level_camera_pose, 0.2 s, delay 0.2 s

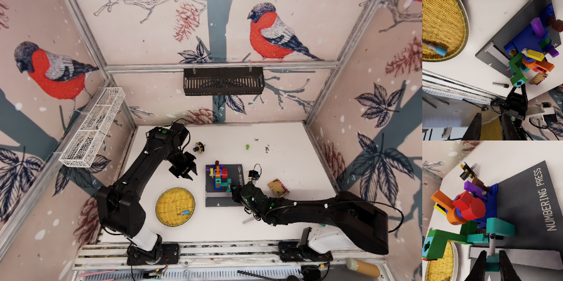R 94 786 367, -44 54 72, 79 62 1, 12. L -84 667 366, 42 90 -10, 65 -21 73, 22. Camera 883, -1 77 64, 100 1 0
R523697342456554572579562501012 L479667341542590490565479573022

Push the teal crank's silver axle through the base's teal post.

R524696342456554572579562501007 L479667341542590490565479573021
